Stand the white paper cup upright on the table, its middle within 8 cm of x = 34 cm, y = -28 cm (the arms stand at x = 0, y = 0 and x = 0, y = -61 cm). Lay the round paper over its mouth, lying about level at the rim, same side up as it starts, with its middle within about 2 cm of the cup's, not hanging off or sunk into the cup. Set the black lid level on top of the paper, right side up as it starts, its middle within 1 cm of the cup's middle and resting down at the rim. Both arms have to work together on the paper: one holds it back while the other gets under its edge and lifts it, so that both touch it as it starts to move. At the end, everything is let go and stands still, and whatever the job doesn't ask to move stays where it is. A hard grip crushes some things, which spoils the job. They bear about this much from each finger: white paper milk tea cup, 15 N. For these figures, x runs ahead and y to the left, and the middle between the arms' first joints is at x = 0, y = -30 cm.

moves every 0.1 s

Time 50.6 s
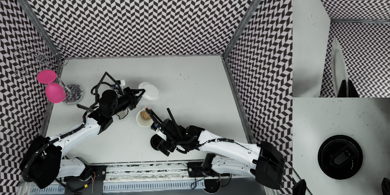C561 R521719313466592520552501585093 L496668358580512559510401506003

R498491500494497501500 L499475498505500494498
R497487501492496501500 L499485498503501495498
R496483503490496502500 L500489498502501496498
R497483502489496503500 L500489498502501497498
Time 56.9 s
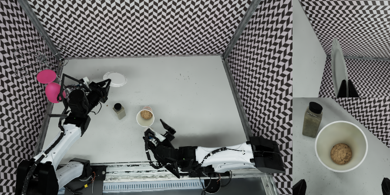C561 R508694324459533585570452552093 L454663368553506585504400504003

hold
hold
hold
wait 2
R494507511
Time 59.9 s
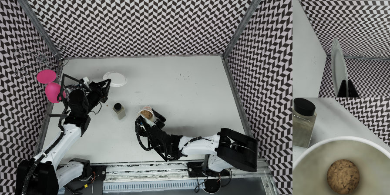C561 R499702341459534585570452553093 L454663368553506585504400504003

hold
hold
hold
hold
R500499500500500500495
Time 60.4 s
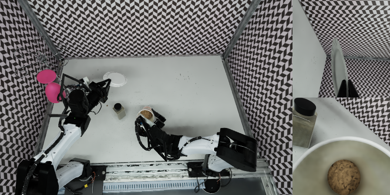C561 R498702341458534584570452554093 L454663368553506585504400504003

R500500500500500500495
R500500500500500500495
R501500500500500500495
R501500500500500500495
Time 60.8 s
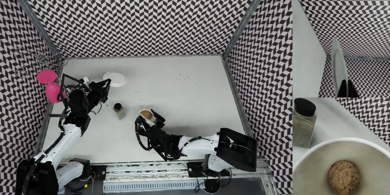C561 R498702341458534584570453554085 L454663368553506585504400504003

R501500500500500500495
R500500500500500500495
R500500500500500500495
R500500500500500500495
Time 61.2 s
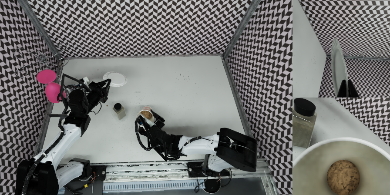C561 R498702341458534584570453554079 L454663368553506585504400504003

R500500500500500500495
hold
hold
R500500500500500500508
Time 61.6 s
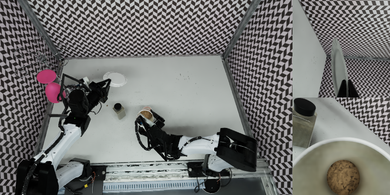C561 R498702341458534584570453554079 L454663368553506585504400504003

hold
hold
hold
R501499502497500500500
R502498505495500501500
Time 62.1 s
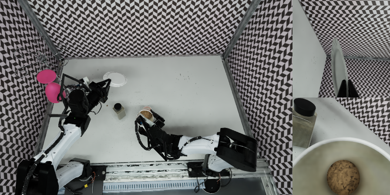C561 R498702342458534584570453554079 L454663368553506585504400504003

R503496510490500502500
R505495512486500503500
R506495514482500504500
R505495514480500505500
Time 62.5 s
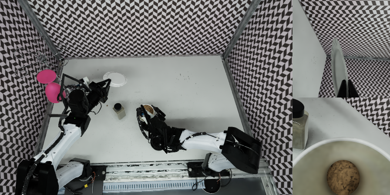C561 R500701348459544580571461558079 L454663368553506585504400504003

R504496514478499506500
R503497513478499506500
R503499512477498507500
R501500509479498506500
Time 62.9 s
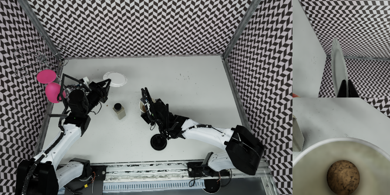C561 R502701354458556571573474563079 L454663368553506585504400504003

R499502504483498505500
R497505501485498504500
R498505501487498504500
R498502503488499504500
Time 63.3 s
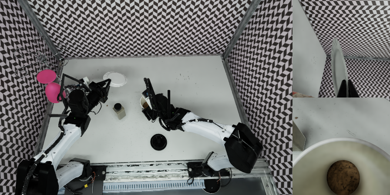C561 R502702358456565562574487566079 L454663368553506585504400504003

R499501502491499503500
R498502501491499503500
R498502502491499503500
R498502502492500502500
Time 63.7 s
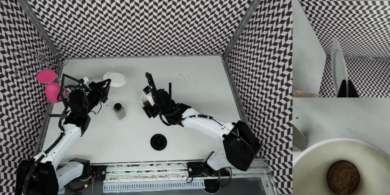C561 R503702360454568557574493567079 L454663368553506585504400504003

R498502501492500502500
R499502500493500502500
R499502499494500502500
R498502498495500502500
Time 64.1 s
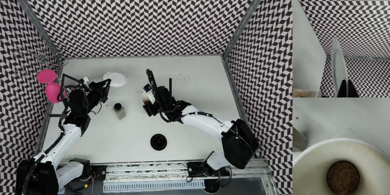C561 R503702361454570554574497567079 L454663368553506585504400504003

R498501497496500501500
R498502497497500501500
R498501497497500501500
R498502497497500501500
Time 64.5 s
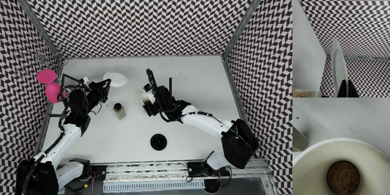C561 R503703360453571553574498568079 L454663368553506585504400504003

R498501497
R499501498
R499501498
hold
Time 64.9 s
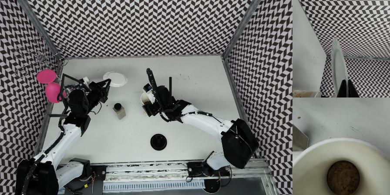C561 R502703360453571552574500567079 L454663368553506585504400504003

hold
hold
R501501500500500500515
R500501500500500500515
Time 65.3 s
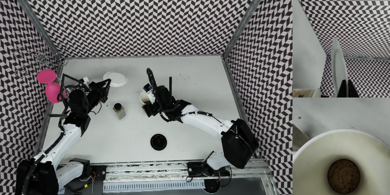C561 R502703360452571552574500568089 L454663368553506585504400504003

R501501500500500499509
hold
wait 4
R509487491
R517474481
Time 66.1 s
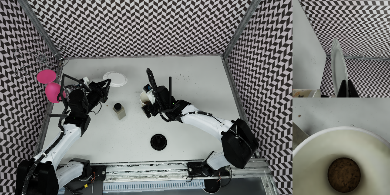C561 R503703359453572551574500568093 L454663368553506585504400504003

R524461473
R527452469
R526470464500498498500
R524491460496496495500
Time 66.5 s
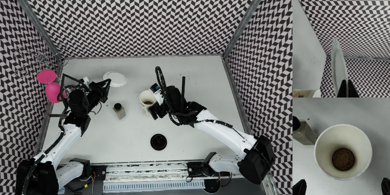C561 R510689351451570552574501568093 L454663368553506585504400504003

R518515457493493491500
R515532455491492489500
R513540457491491488500
R513540458492491489500
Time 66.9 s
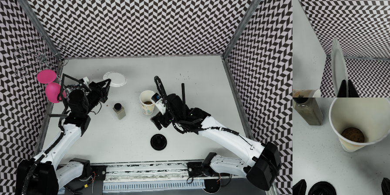C561 R514696339454578543569500573093 L454663368553506585504400504003

R512536460493490490500
R512532462494490491500
R511531462494490491500
R511532462494490491500
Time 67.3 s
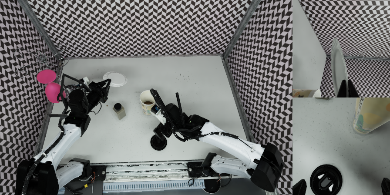C561 R516705328458584534562499579093 L454663368553506585504400504003

R511531463494491491500
R510524472496493493500
R510520477496495495500
R510517480497496495500
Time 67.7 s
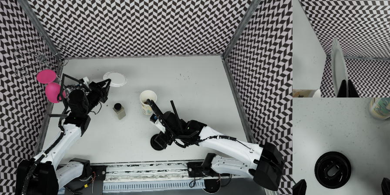C561 R517711320461588527556499583093 L454663368553506585504400504003

R510517480497496495500
R509517481497496496500
R509516484497497496500
R509514485498498496500
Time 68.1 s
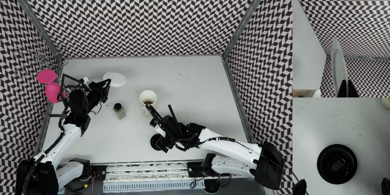C561 R518715316463590523552500585093 L454663368553506585504400504003

R507512486498498497500
R508512487498498497500
R509512488498499497500
R509511488498499497500
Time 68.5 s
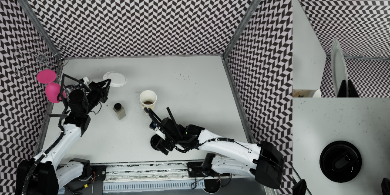C561 R518717314464591521550500586093 L454663368553505585504400504003

R508510490498499498500
R508508493
R508507494
R507506494
R507506494
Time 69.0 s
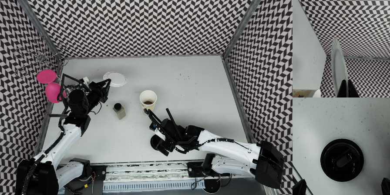C561 R519718313464591521550500587093 L454663368553505585504400504003

R507506494
R506505495
R503503497
R502501498
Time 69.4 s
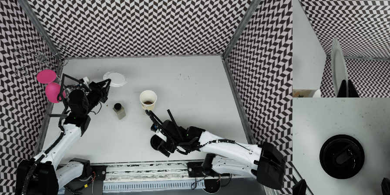C561 R520719312465591520550500587093 L454663368553505585504400504003

hold
hold
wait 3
L515501495500504500498
L529502490500508500498
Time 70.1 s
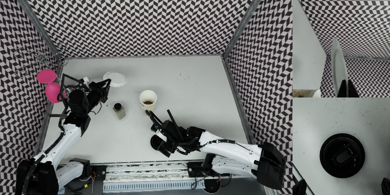C561 R521719312465592520550500587093 L456663368553506584504400504003

L534503489500510500498
L540504487500511500498
L540504487500511500498
L538502487501511500498
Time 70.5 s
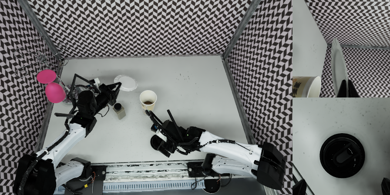C561 R521719312465592520550500587093 L469665364564507576505400505003

L537501487501511500498
L537499488502511499498
L536498489502511499498
L532500490502509499498
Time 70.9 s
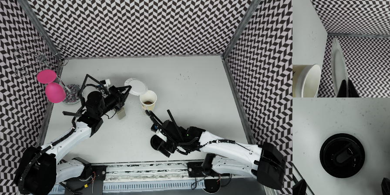C561 R521719312465592520550500587093 L479667361572507569505400505003

L527501491502508499498
L524502491502507499498
L518501493502505499498
L515500494502504499498
